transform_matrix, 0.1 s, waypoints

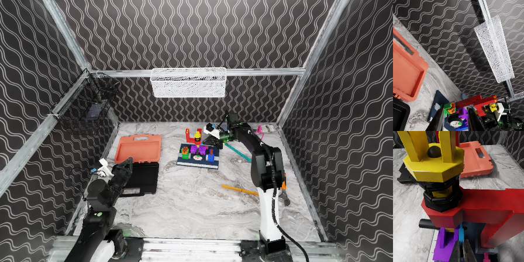R 466 -59 149, 2 89 -45, 100 -3 -1, 5. L 298 281 226, 98 -17 -7, -2 -48 88, 28. Camera -82 -44 870, 66 4 -75, 3 -100 -3
right matrix: 0.024 1.000 0.021 0.466 0.446 -0.029 0.894 -0.059 0.895 -0.012 -0.447 0.149; gripper: 0.005
left matrix: 0.178 -0.022 0.984 0.298 0.860 -0.483 -0.166 0.281 0.478 0.876 -0.067 0.226; gripper: 0.028

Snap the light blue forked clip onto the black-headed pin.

right matrix: 0.031 0.999 0.015 0.464 0.452 -0.027 0.891 -0.063 0.891 -0.020 -0.453 0.155; gripper: 0.000
left matrix: 0.227 -0.257 0.940 0.313 0.753 -0.565 -0.336 0.257 0.617 0.784 0.065 0.246
